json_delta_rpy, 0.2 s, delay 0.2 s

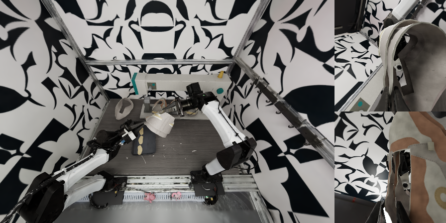R 274 -59 372, -11 96 -24, -78 -23 -58, 19. L 232 57 337, 28 -91 30, -49 -41 -77, 5. Camera -71 -41 802, 62 -5 -78, -7 -100 1

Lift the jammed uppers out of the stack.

{"right": {"position": {"x": -3.2, "y": 7.7, "z": -2.8}, "rotation": {"roll": 0.0, "pitch": 0.9, "yaw": 0.3}, "grip": 0.20}, "left": {"grip": 0.00}}
